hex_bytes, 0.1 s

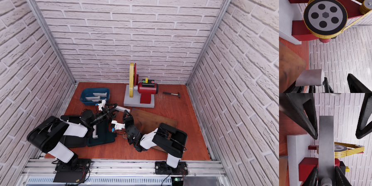R -66 713 423, -27 1 96, -3 -100 1, 27. L -132 696 450, 83 -6 56, -3 -100 -6, 72. Camera 887, 3 76 65, 100 -3 0

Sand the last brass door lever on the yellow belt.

808800804800800800FFF8008008007FB8077FB322
